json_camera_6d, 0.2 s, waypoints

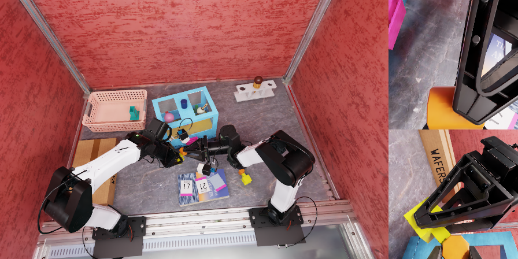R -30 91 837, -99 13 10, -17 -69 -70, 21. L -65 120 850, 55 35 76, 54 55 -64, 27. Camera 887, -2 -53 -85
{"right": {"position": [-0.030, 0.091, 0.837], "rotation": [0.024, 0.711, -0.703, -0.168, -0.690, -0.704], "gripper": 0.021}, "left": {"position": [-0.065, 0.120, 0.850], "rotation": [0.641, -0.759, -0.111, 0.536, 0.546, -0.644], "gripper": 0.027}}

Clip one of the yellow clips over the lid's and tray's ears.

{"right": {"position": [-0.030, 0.091, 0.837], "rotation": [0.025, 0.711, -0.702, -0.167, -0.690, -0.705], "gripper": 0.011}, "left": {"position": [-0.065, 0.119, 0.850], "rotation": [0.641, -0.759, -0.112, 0.535, 0.547, -0.644], "gripper": 0.017}}
